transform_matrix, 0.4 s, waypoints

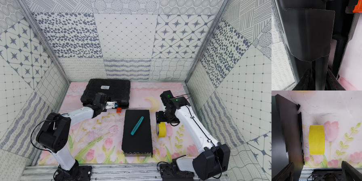R 242 -243 181, 12 0 -99, -1 -100 0, 79. L 451 171 88, 73 -1 -68, -68 2 -73, 25. Camera -89 -39 894, 63 -3 -78, -3 -100 2
right matrix: 0.993 -0.007 0.115 0.242 -0.007 -1.000 0.002 -0.243 0.115 -0.003 -0.993 0.181; gripper: 0.079
left matrix: -0.019 -0.685 0.729 0.451 -1.000 0.021 -0.007 0.171 -0.010 -0.728 -0.685 0.088; gripper: 0.025

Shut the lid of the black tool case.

right matrix: 0.994 -0.007 0.112 0.242 -0.007 -1.000 -0.003 -0.243 0.112 0.003 -0.994 0.181; gripper: 0.080
left matrix: -0.022 -0.679 0.734 0.440 -1.000 0.017 -0.014 0.172 -0.003 -0.734 -0.679 0.070
